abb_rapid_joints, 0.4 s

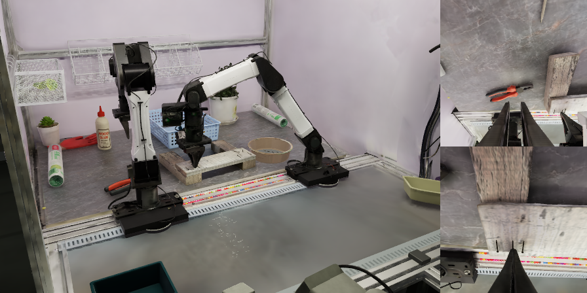R joints 74 126 105 -68 0 67, 118 106 67, 0 0 -100, 10 -99 0, 0. L joints -6 92 78 -75 0 -5, 281 274 147, -1 0 -100, -3 -100 0, 20. Camera -931 530 587, 83 -41 -38, -44 -90 0
T_ROB_R: MoveAbsJ [73.9,126.1,104.6,-68.4,0.5,67.5], vmax, fine, tool0;
T_ROB_R: g_MoveTo 0.0;
T_ROB_L: MoveAbsJ [-6.3,92.1,77.5,-75.1,-0.4,-5.3], vmax, fine, tool0;
T_ROB_L: g_MoveTo 19.8;

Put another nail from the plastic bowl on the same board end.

T_ROB_R: MoveAbsJ [74.4,126.5,104.6,-68.6,0.4,68.7], vmax, fine, tool0;
